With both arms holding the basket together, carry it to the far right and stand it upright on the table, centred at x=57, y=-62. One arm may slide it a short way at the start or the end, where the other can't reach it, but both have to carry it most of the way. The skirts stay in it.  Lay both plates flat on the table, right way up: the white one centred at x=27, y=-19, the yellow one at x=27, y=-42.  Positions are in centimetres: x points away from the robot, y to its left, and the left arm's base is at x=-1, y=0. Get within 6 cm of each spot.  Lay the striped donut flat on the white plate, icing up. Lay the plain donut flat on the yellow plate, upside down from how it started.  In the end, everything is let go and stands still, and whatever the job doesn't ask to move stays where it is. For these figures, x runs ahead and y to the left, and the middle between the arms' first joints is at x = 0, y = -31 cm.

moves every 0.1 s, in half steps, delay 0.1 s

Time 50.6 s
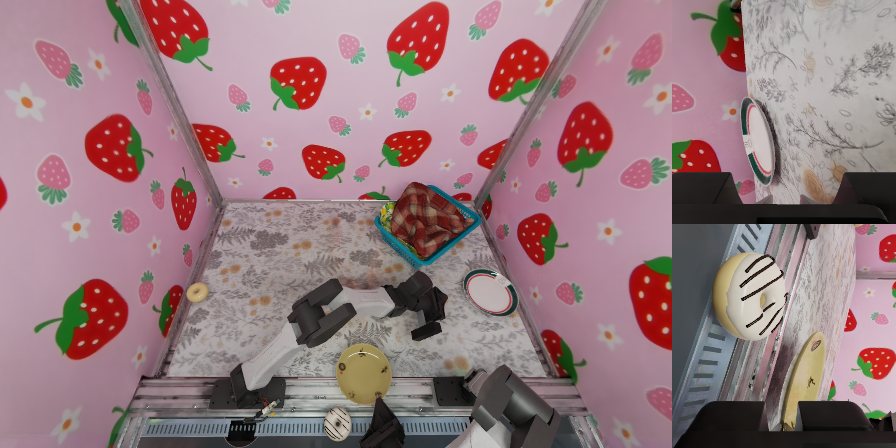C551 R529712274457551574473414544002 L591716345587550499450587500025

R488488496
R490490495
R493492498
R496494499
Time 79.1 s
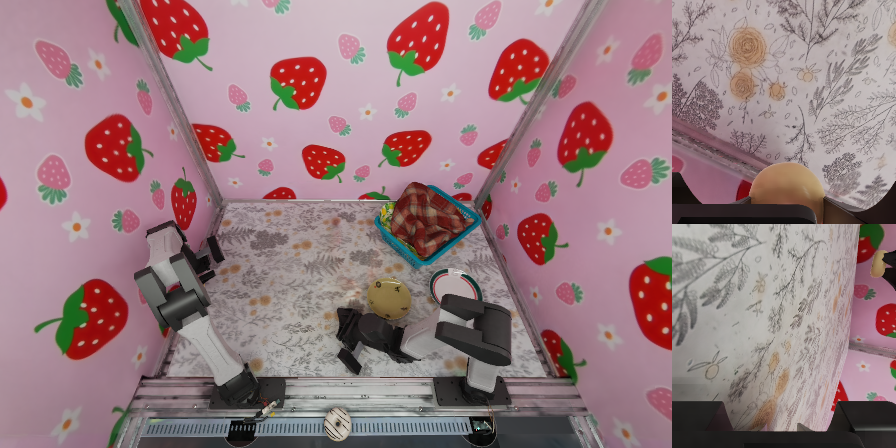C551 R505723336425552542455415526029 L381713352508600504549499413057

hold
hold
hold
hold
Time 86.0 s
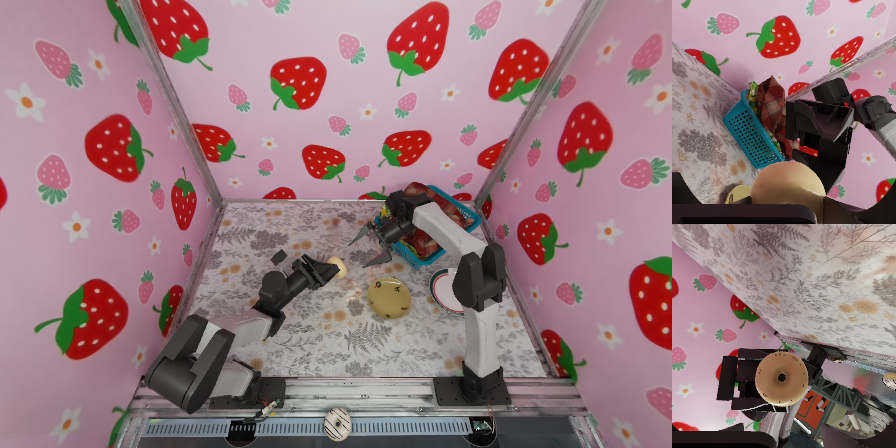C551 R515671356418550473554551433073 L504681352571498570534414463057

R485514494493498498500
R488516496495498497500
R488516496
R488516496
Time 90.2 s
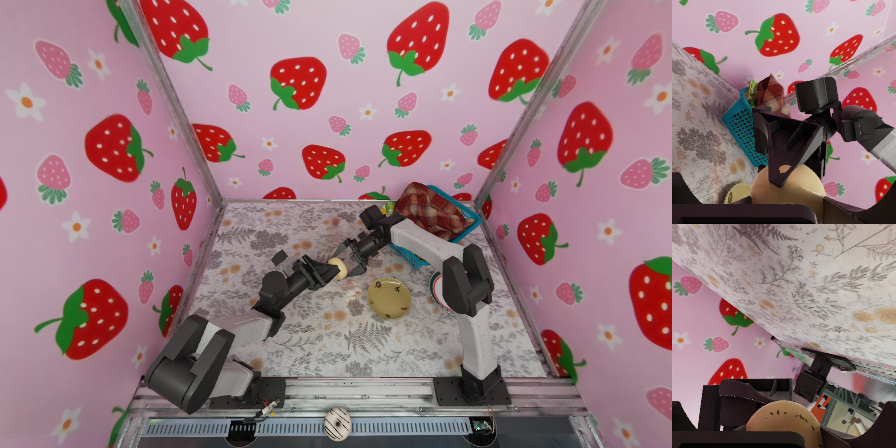C551 R498683351419550470555548432057 L504682351572498570534414463057

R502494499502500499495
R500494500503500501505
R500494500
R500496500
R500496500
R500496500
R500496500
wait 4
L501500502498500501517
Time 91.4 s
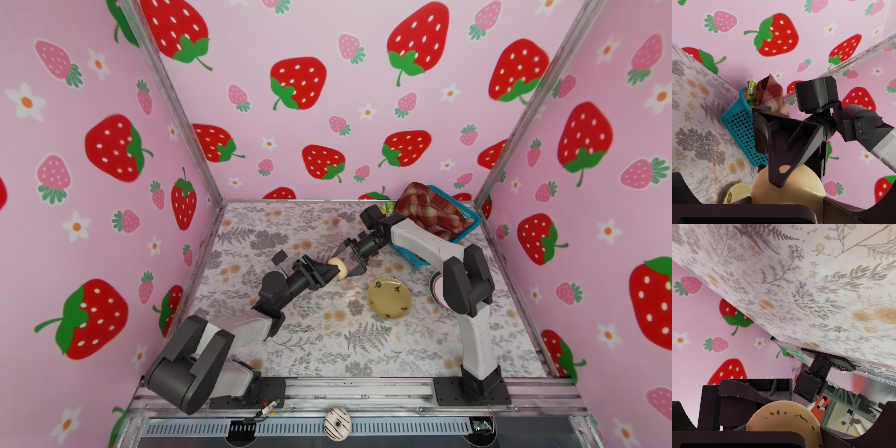C551 R498682351419551470555548432057 L504681351572498569533414462057

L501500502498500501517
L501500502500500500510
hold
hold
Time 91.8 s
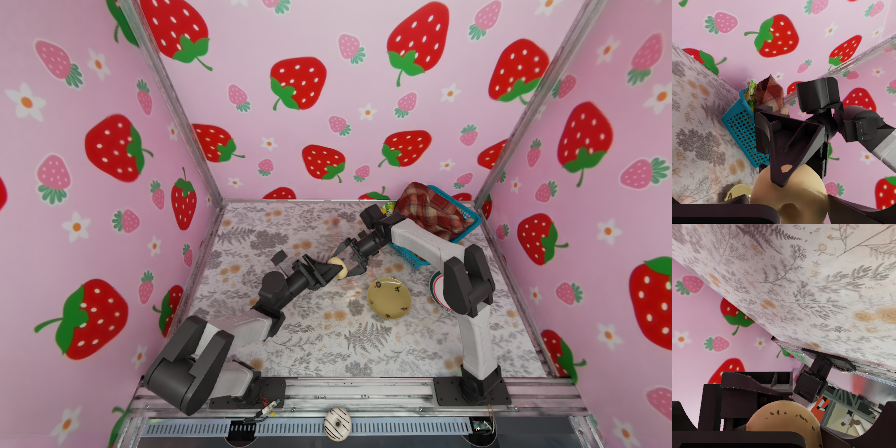C551 R498682351419551471555549432057 L504681351572498570534414462074

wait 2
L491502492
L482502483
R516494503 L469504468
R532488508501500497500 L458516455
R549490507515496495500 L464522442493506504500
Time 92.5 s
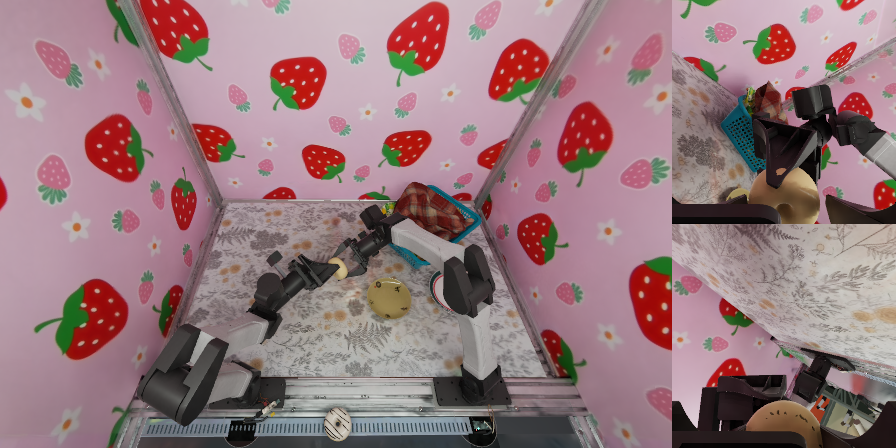C551 R499682350420551470556547432057 L501679350570495572534414461074

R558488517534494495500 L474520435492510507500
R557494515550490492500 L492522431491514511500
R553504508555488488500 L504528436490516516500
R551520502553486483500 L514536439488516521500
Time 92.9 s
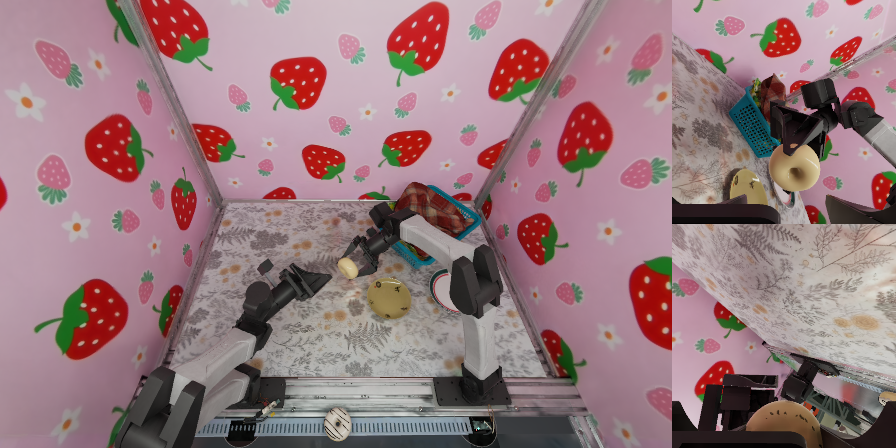C551 R507681350422557474560553440057 L496680342571502571536413466074

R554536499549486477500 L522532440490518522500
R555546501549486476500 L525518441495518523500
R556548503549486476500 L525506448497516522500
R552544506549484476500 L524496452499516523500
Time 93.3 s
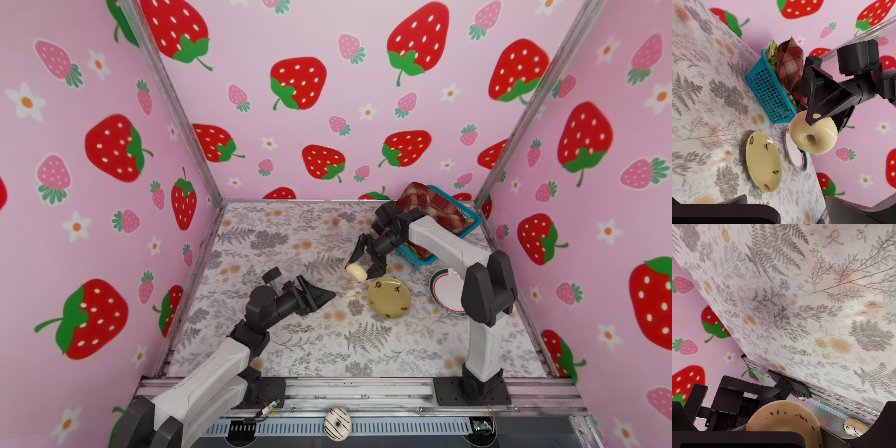C551 R513684348429569484568561460057 L498688331576520562545415472074

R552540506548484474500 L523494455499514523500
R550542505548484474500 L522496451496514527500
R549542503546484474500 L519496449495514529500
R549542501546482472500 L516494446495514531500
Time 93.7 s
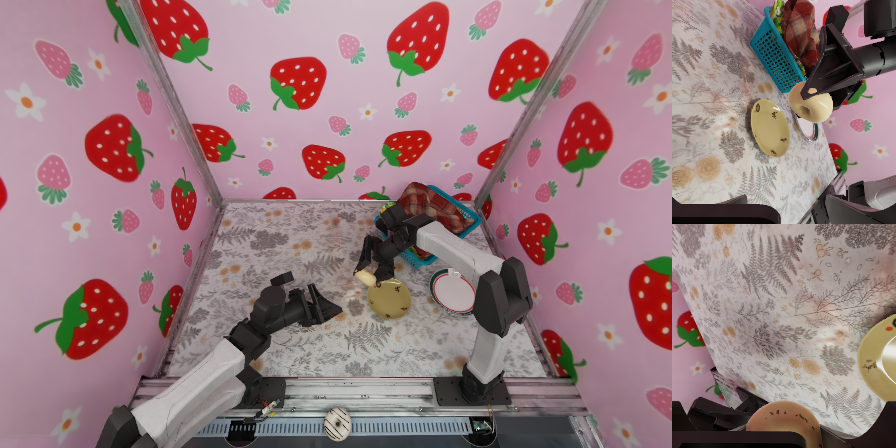C551 R520689347436577495576561479057 L501690322577534553553419474074

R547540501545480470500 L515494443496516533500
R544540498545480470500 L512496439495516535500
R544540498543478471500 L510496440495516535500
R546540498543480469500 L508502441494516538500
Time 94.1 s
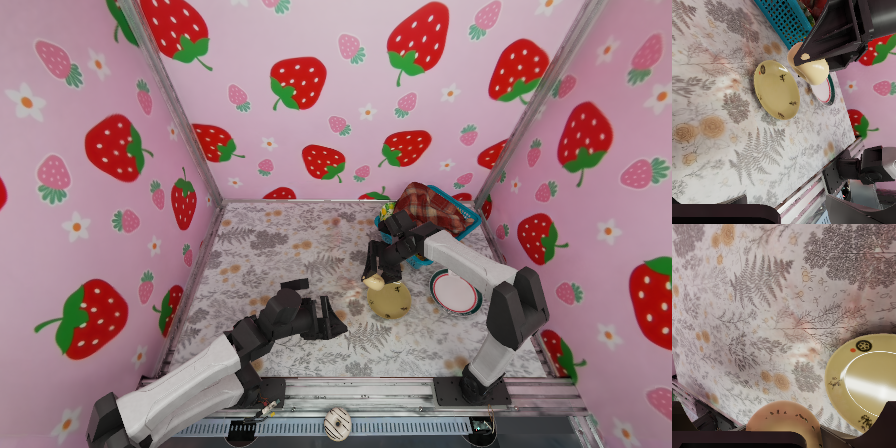C551 R527695347446584510584554503057 L503691308573556539567431473074

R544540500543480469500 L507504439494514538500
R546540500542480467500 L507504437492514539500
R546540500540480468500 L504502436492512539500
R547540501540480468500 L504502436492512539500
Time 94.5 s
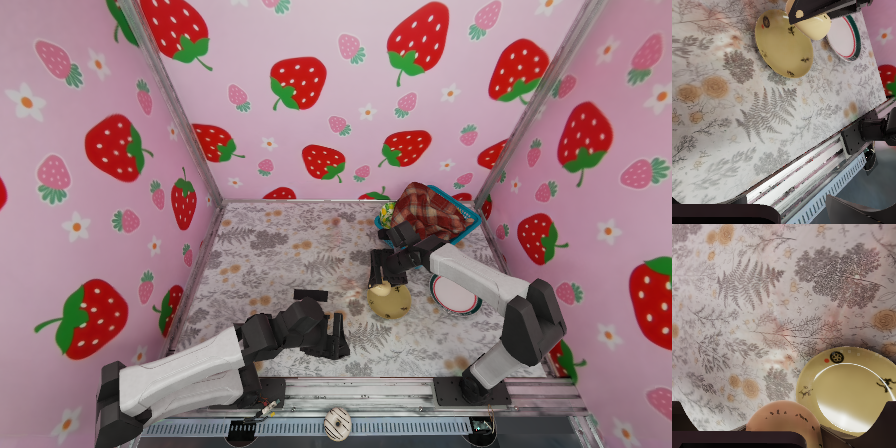C551 R532700346454586522588543520057 L503693296564572527577445468074

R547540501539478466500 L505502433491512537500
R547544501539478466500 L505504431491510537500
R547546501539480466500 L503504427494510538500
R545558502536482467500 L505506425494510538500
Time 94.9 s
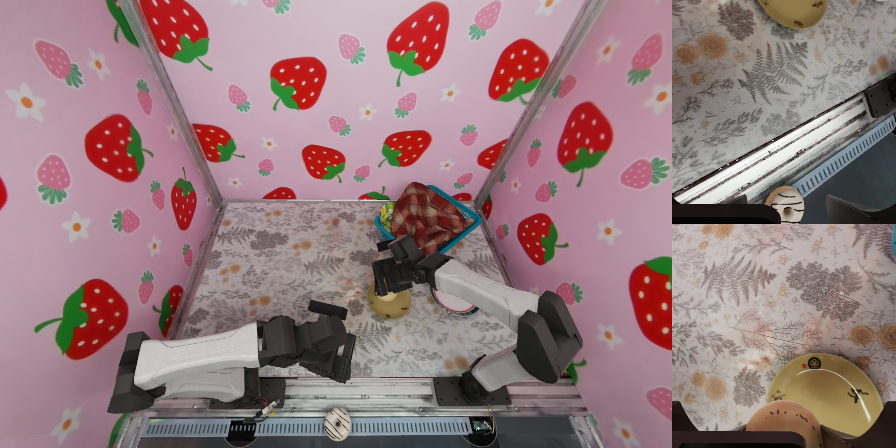C551 R539706345461584538589523540057 L501694282543589515585465460074

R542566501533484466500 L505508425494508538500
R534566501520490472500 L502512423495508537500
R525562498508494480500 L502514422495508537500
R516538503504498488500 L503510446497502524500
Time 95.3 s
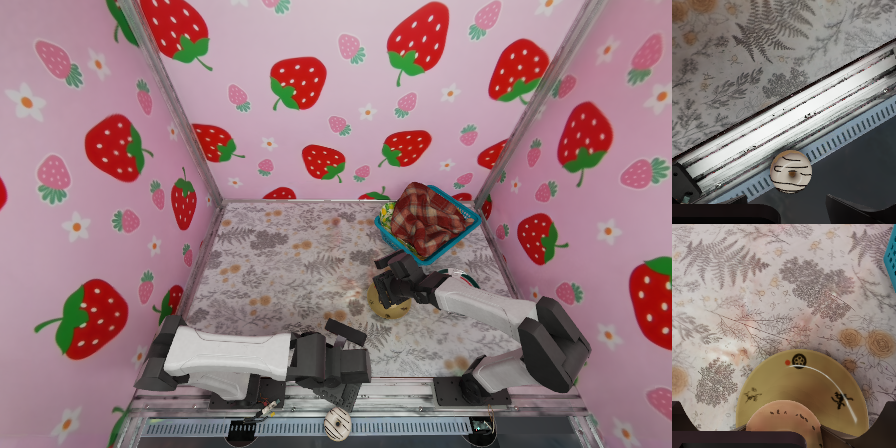C551 R543715344467581547587507549057 L500695271525596510587483454074

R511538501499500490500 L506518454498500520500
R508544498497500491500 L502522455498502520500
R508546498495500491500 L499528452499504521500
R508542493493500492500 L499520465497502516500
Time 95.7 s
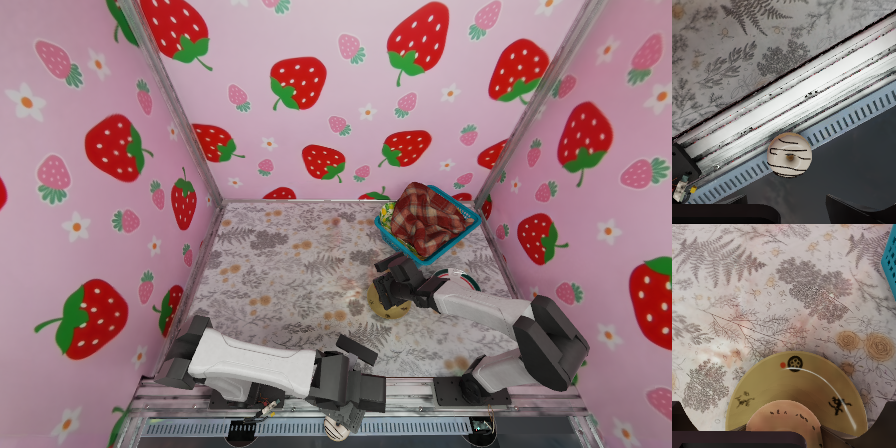C551 R544719345467580551586504550057 L500698262511599509587495450074

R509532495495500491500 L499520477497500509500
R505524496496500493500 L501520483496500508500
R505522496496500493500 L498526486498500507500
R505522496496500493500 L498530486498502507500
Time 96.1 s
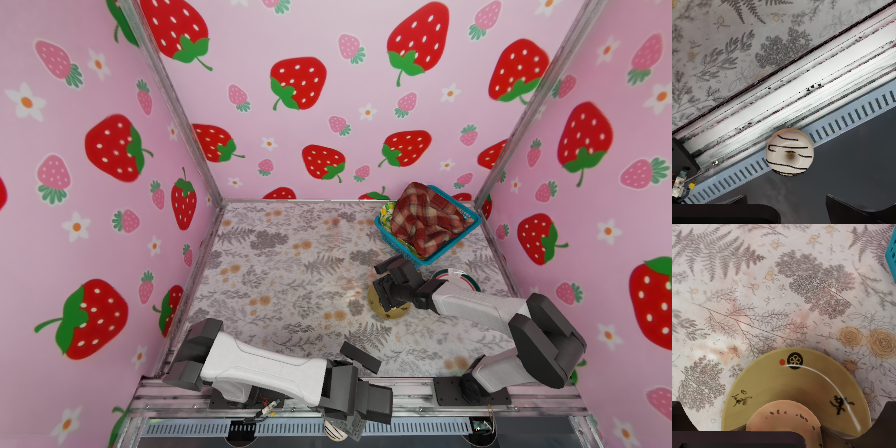C551 R544721345468580550586503551057 L500700260506599510587499450074

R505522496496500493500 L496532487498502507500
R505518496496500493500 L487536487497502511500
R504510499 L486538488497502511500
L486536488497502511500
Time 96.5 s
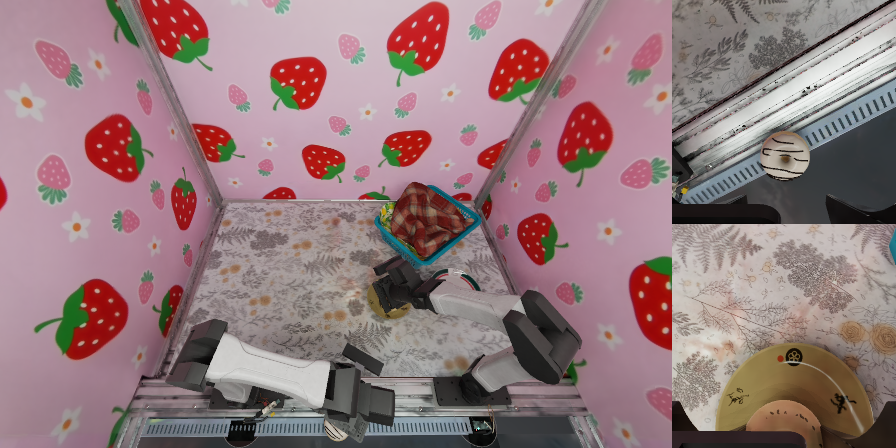C551 R545723345470582549586502550057 L502702259507599509586499450074

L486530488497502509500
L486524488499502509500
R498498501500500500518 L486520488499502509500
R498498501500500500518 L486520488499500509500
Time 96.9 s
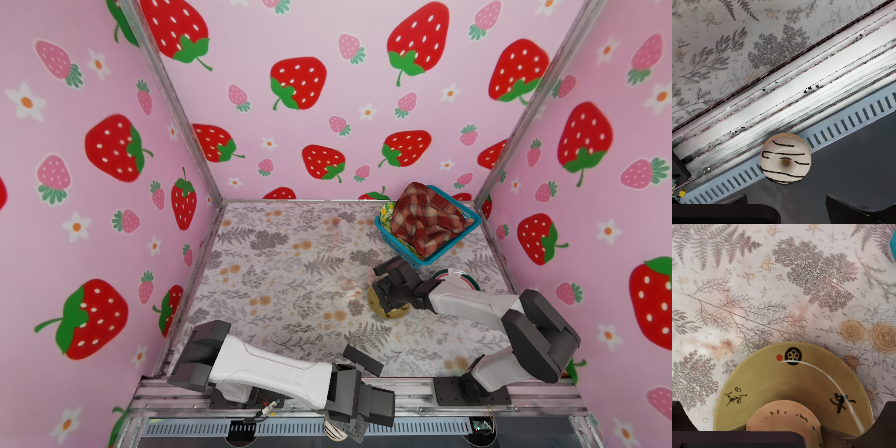C551 R545723345470582549586501550061 L502704259506599509586499450074

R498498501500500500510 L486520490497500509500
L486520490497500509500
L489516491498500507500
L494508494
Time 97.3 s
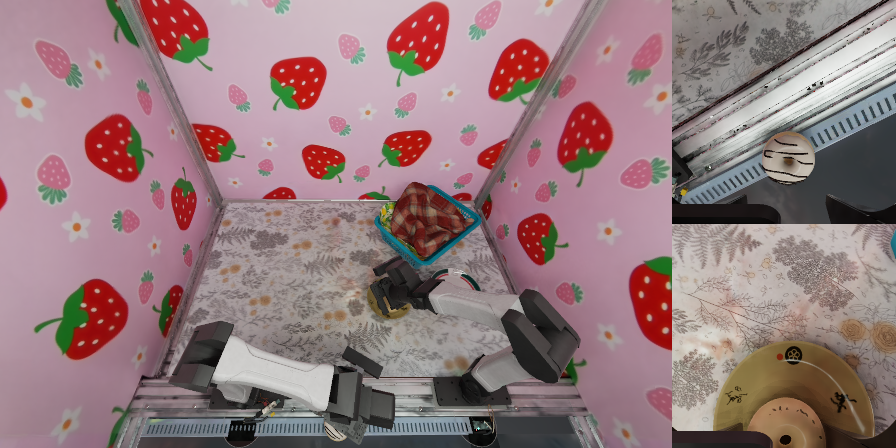C551 R545724345471582548586501550075 L501705259504599509586501449074

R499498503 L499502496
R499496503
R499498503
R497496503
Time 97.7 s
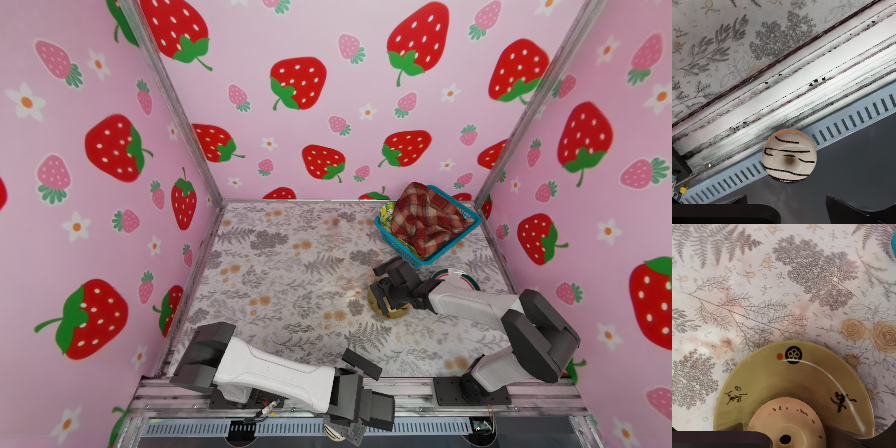C551 R545724344471583548586501550075 L500706258503600509586502449074

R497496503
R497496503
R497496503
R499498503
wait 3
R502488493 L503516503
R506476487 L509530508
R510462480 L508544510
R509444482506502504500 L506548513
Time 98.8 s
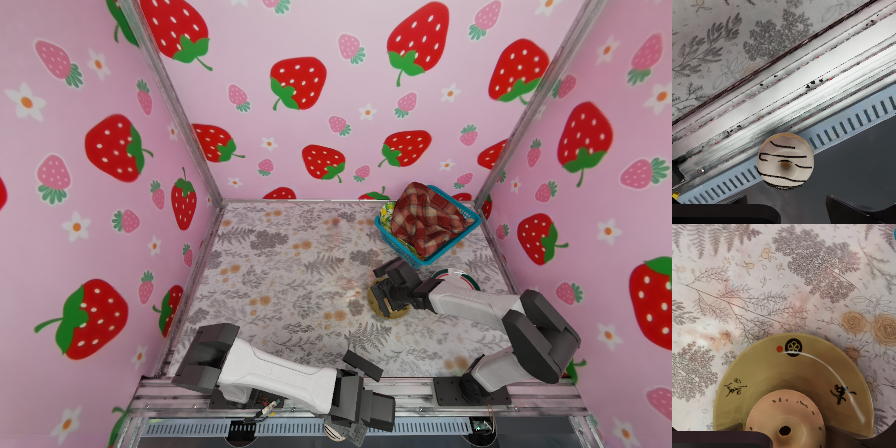C551 R546723342473585546586501551075 L501710257504600508586501449074

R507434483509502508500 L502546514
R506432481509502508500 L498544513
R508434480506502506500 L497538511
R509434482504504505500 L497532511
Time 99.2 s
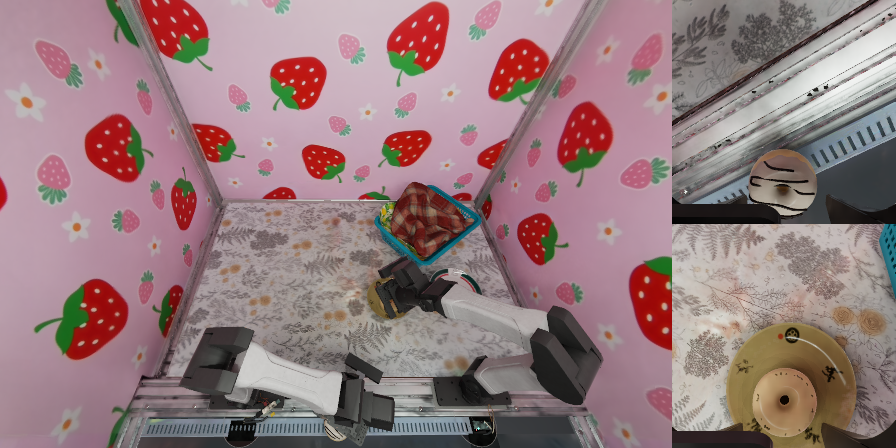C551 R549715338472584546586500552075 L502718258504600508586501450074

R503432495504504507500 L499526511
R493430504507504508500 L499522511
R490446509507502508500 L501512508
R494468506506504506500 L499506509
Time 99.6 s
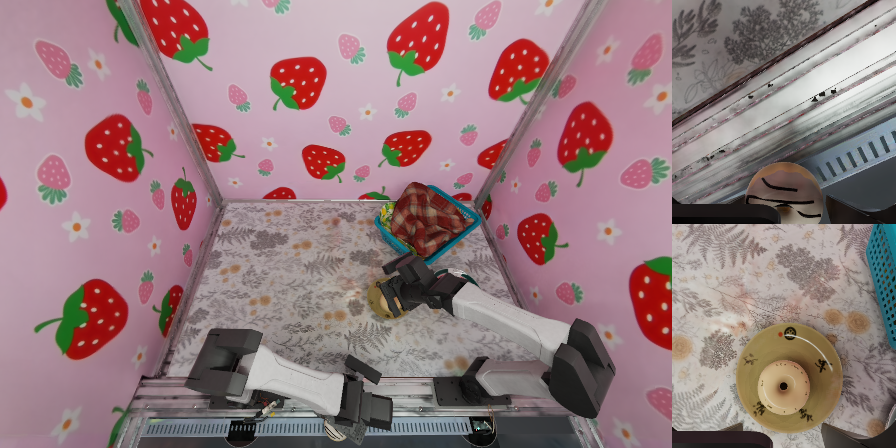C551 R550707336473584546586500551075 L502722258503600509586502449074

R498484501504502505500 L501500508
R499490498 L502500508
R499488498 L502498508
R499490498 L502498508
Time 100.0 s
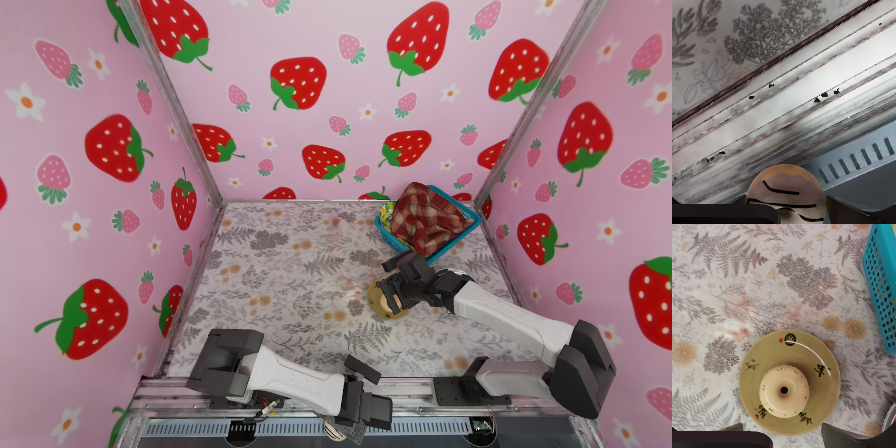C551 R549704337472583548586500551075 L502723259503600509586502449074

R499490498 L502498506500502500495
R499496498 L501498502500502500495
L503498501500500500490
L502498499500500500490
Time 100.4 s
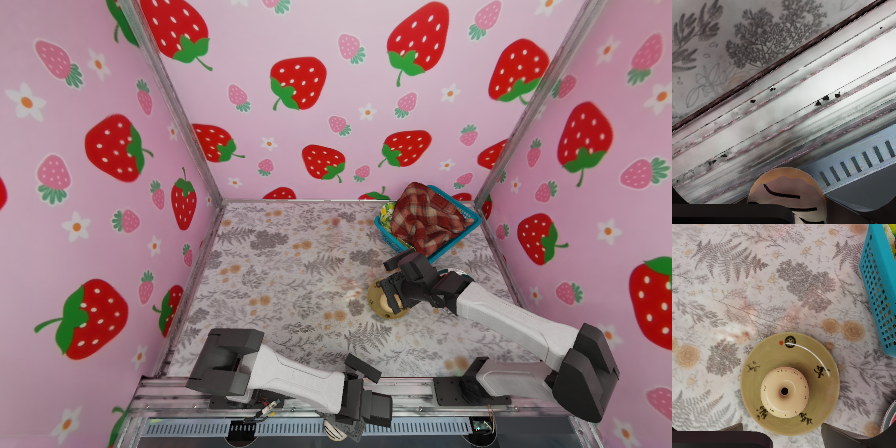C551 R549703337471582549586501551075 L502723260503600509586502449066

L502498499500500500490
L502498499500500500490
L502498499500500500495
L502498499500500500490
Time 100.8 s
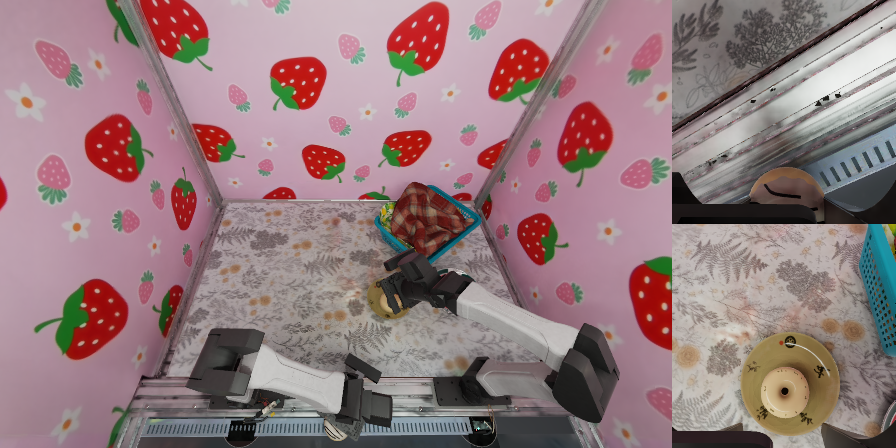C551 R549703337470582549586501550075 L502723260502600509586502449057

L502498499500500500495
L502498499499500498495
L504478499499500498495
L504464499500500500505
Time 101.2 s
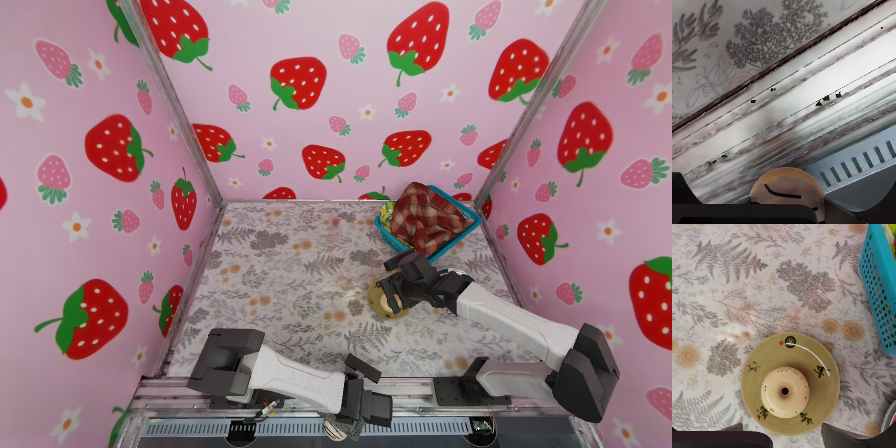C551 R549703337470582549586501550075 L501723260502600509586503449057

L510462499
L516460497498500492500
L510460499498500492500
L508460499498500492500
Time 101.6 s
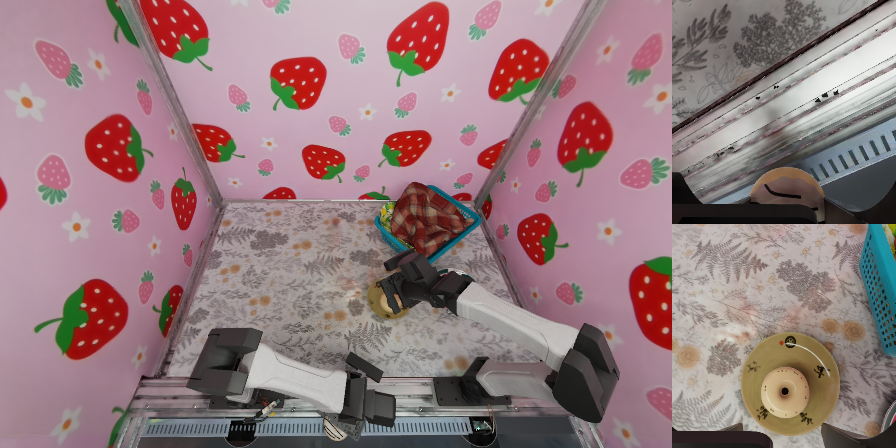C551 R549703337470582549586501551075 L501720260499600509586505449057

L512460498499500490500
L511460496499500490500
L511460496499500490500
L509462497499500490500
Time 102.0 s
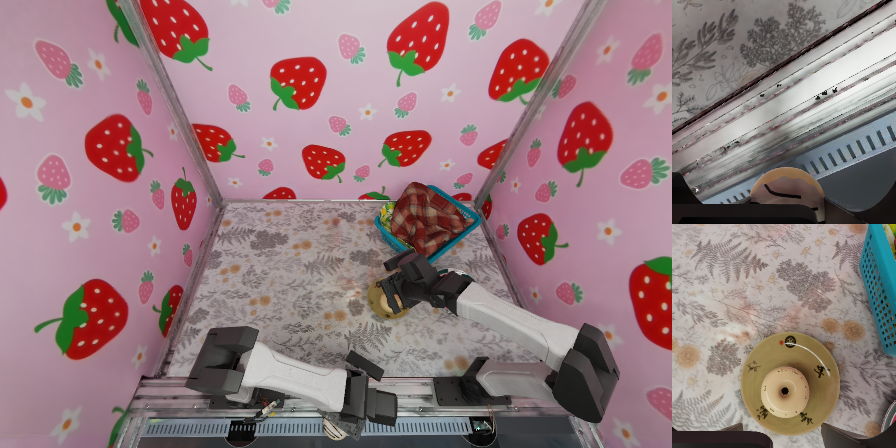C551 R549703337471582549586501551075 L501716260498600509586506449057

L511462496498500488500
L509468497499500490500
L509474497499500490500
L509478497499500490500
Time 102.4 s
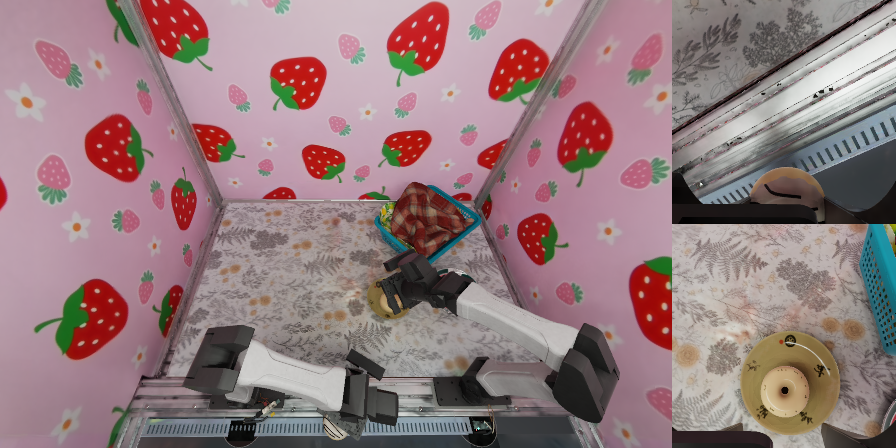C551 R549703337471582549586501551075 L501714260499600509586505449057

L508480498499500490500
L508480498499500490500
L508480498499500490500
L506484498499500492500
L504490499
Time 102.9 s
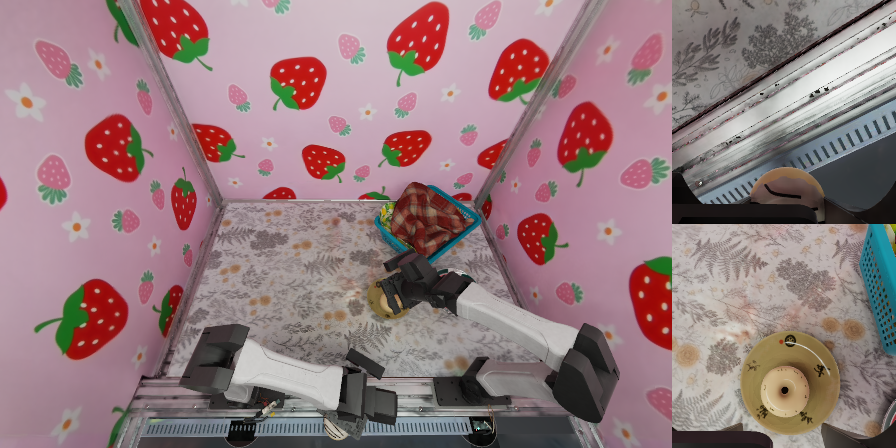C551 R549703337471582549586501551075 L502712260502600509586503449057

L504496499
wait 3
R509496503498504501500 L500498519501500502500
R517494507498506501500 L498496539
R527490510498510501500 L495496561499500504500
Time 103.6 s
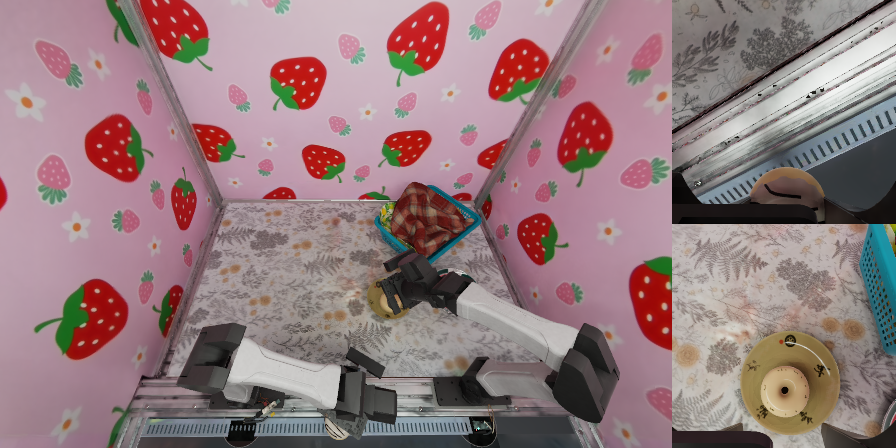C551 R549703337471582549586501550075 L502711261503600508586501449057

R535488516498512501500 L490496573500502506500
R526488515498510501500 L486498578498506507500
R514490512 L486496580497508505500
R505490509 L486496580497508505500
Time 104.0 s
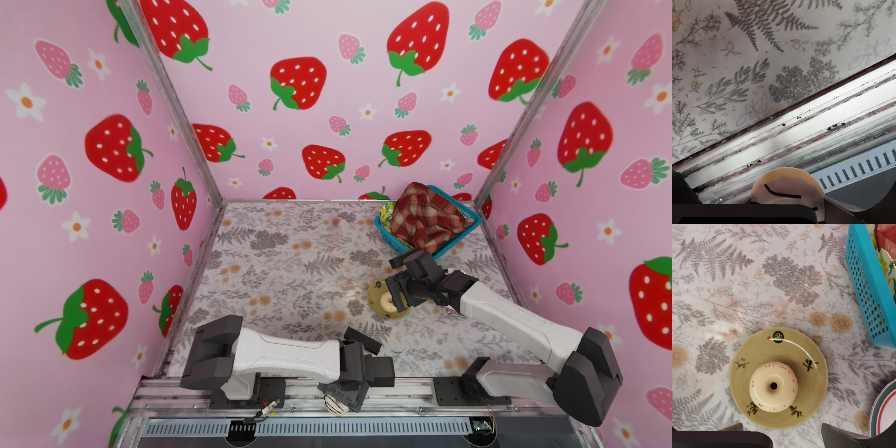C551 R553703338474583549589501546075 L502711273500600509588504453057

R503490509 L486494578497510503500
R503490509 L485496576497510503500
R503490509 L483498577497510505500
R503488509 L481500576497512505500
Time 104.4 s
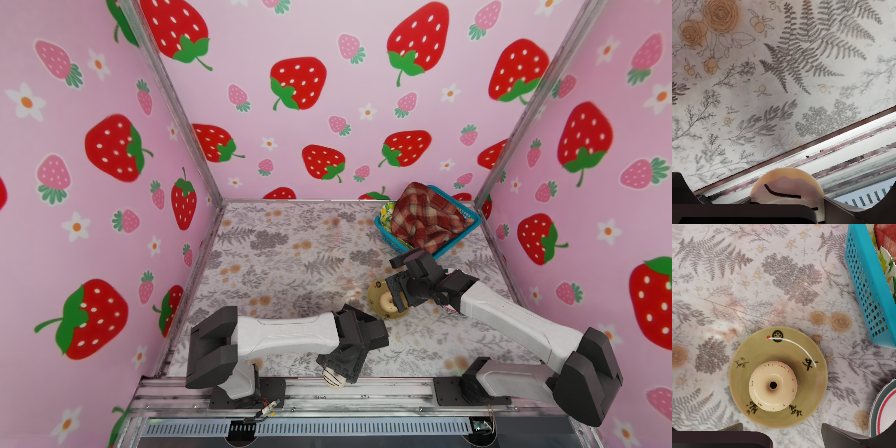C551 R554703338474583549589501546075 L500709287500600509589504454057

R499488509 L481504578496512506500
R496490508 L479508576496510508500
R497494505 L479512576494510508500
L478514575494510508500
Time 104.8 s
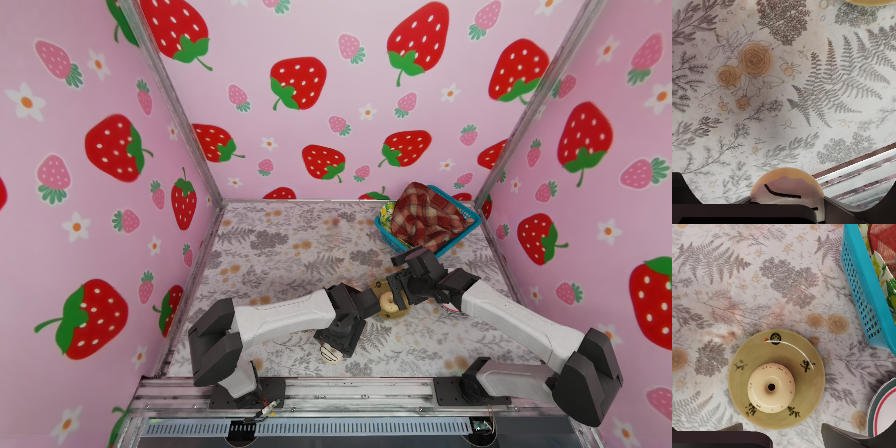C551 R554702339473583549589502545075 L498707301501600510589503454057

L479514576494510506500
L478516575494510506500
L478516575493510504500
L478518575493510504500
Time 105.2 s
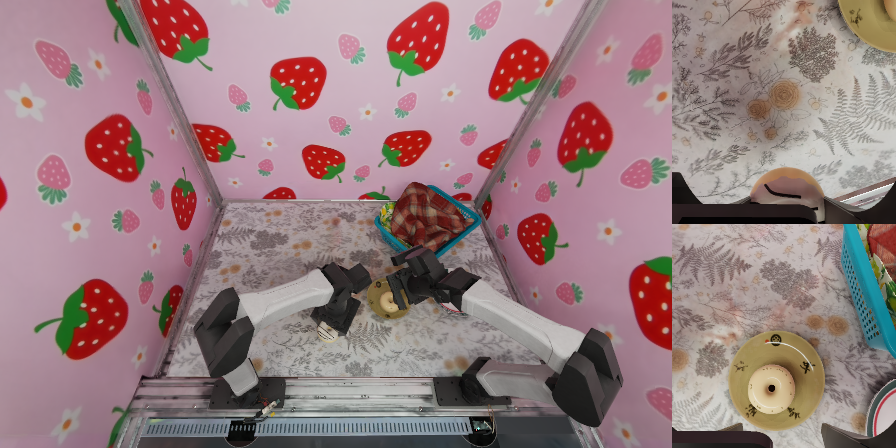C551 R554701339473583549589502545075 L495707315501600510589504454057

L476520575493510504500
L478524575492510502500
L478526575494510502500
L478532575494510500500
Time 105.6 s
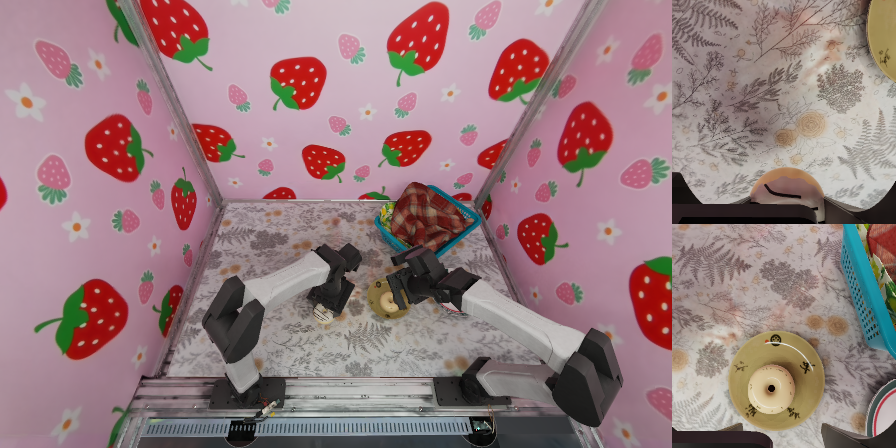C551 R554701339473583549589502545075 L492707327501600509588504453057

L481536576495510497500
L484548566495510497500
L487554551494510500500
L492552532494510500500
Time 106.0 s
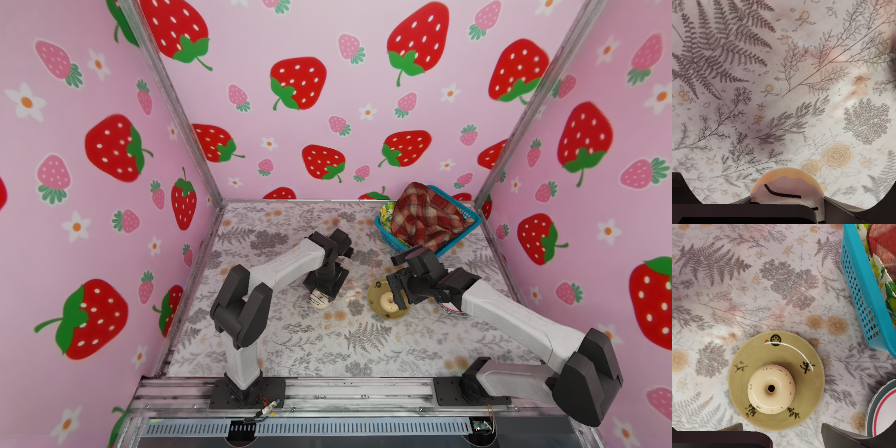C551 R554701339473583549589502545075 L489711341503599510588502452057

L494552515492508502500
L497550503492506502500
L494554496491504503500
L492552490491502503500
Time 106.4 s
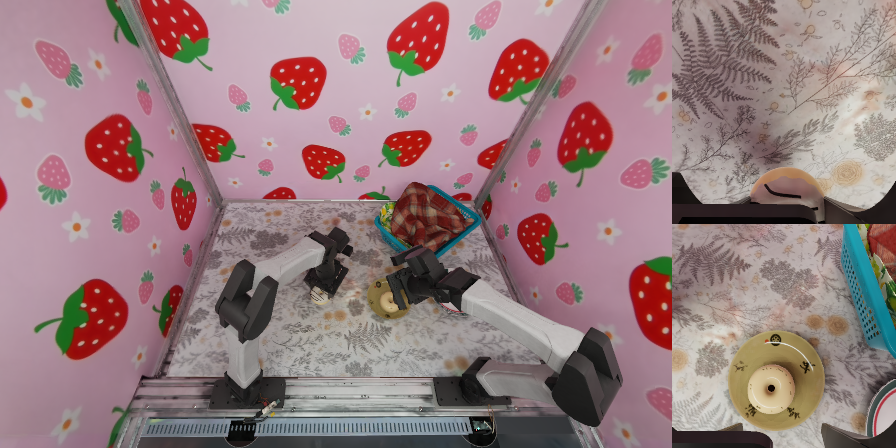C551 R554701339473583549589502545075 L489714345505599512586501450057

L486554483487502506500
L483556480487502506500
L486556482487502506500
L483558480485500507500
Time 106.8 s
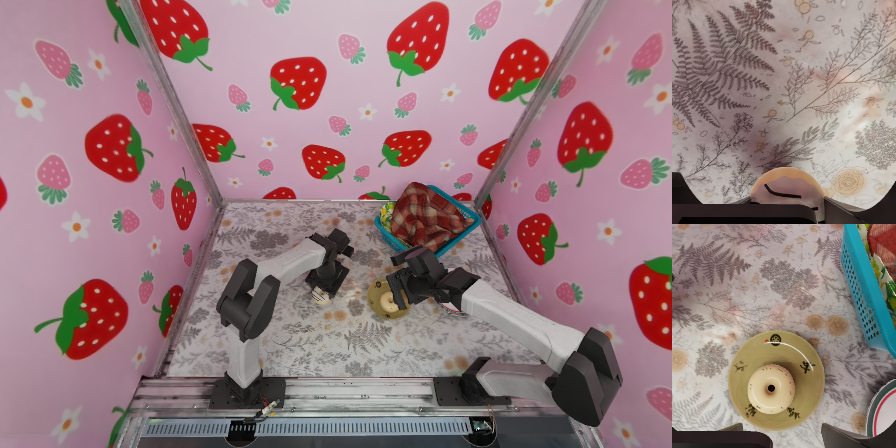C551 R554701339473583549589502545075 L490717346506599513586501449057

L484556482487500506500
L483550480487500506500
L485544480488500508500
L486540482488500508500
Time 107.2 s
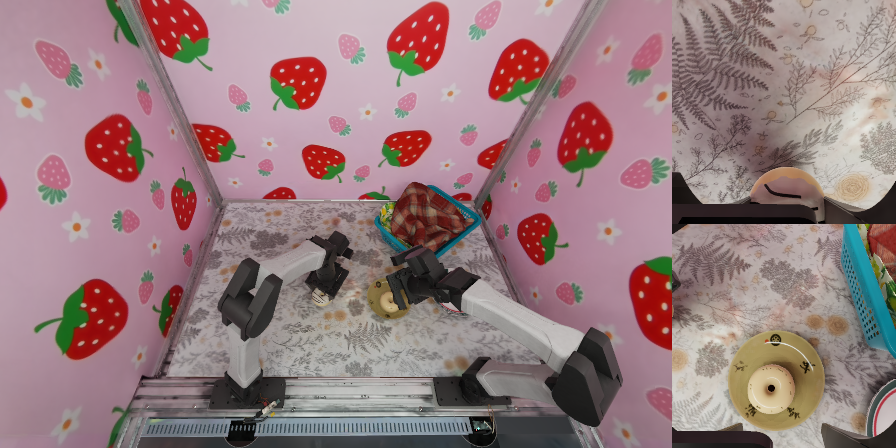C551 R554701339473583549589502545075 L489719346506599512586501449057

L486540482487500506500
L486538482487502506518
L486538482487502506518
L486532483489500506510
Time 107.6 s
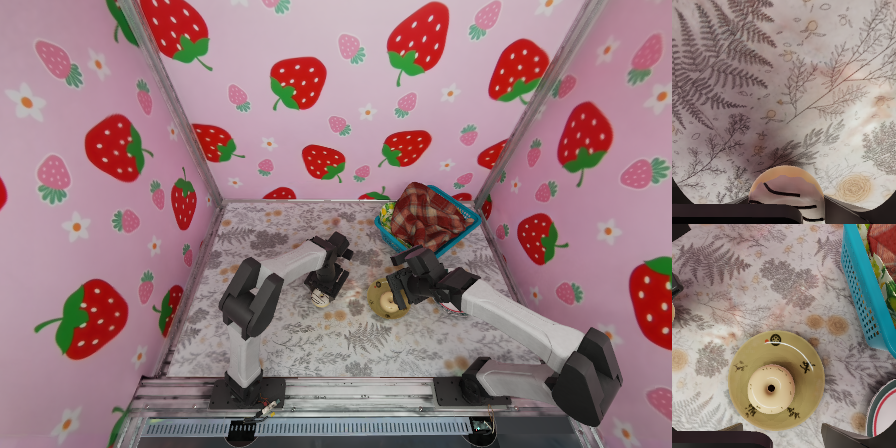C551 R554701339473583549589502545075 L489721345505599510586501449070

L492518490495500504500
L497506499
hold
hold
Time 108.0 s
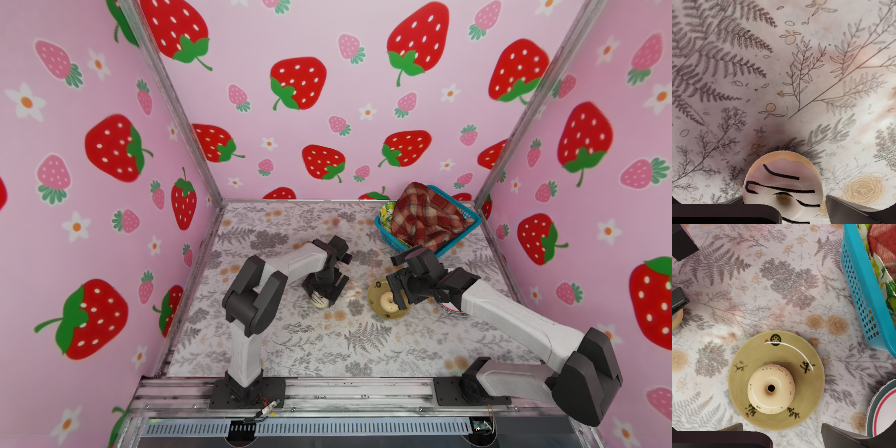C551 R554701339473583549589502545075 L488724343503600507586501449074

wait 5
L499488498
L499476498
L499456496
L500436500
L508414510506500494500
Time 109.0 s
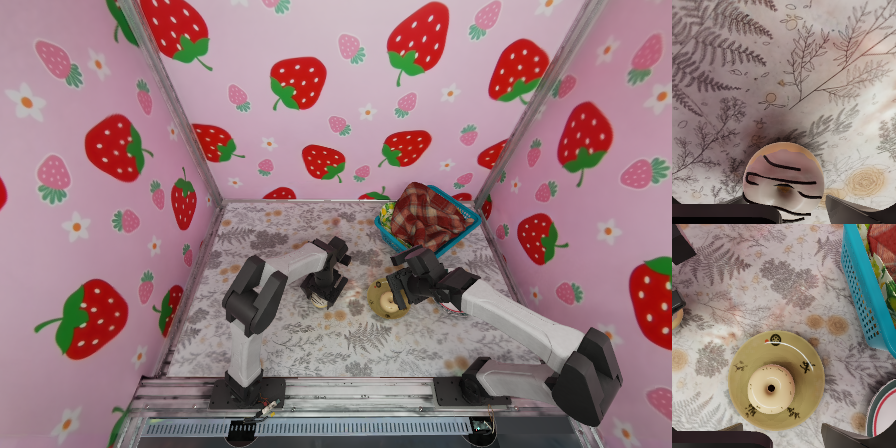C551 R554701339473583549589502545075 L486723341500600503586501449074

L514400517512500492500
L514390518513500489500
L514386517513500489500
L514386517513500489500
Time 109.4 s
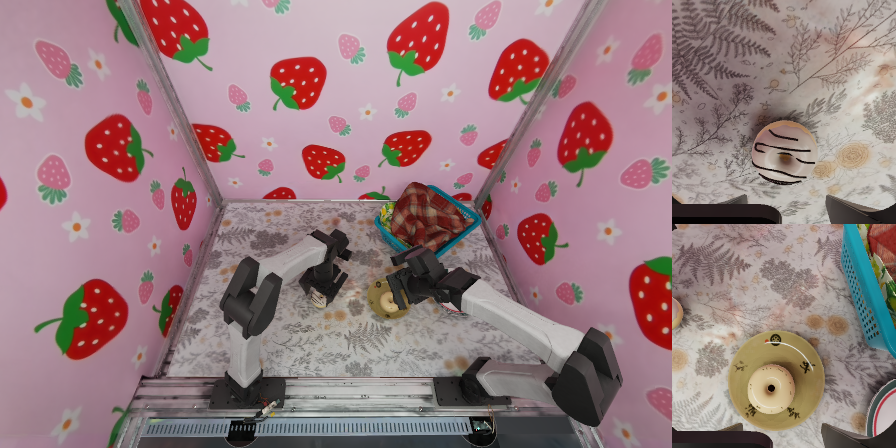C551 R554701339473583549589502545075 L486714341499600501586502449074

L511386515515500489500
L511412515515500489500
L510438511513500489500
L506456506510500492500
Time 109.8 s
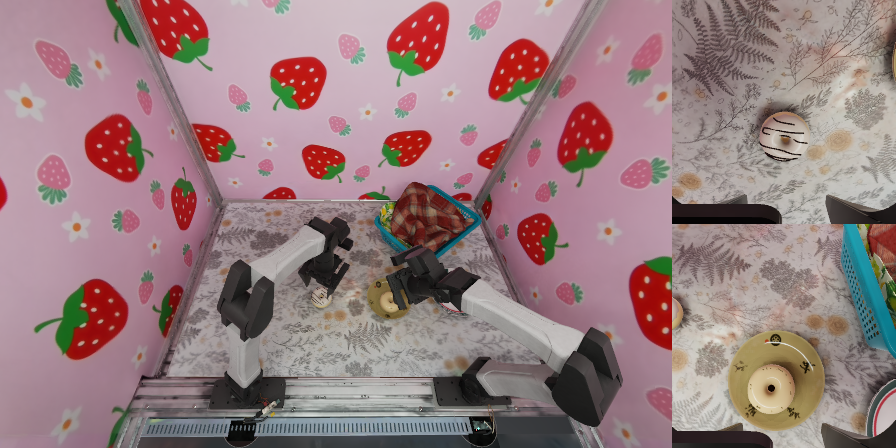C551 R554701339473583549589502545075 L487702342500600503586501449074

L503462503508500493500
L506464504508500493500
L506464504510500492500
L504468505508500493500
